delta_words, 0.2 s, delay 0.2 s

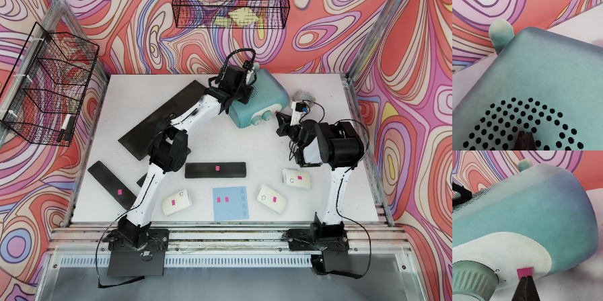R 207 883 622, -46 16 87, 84 38 38, 0. L 74 820 710, 44 59 68, 84 0 -54, 0. Camera 945, -1 89 46, 100 1 0

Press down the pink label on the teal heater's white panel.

R left 2 away 4 tipaway 0 L right 1 down 14 near 6 tipnear 2 cw 1 tipleft 1
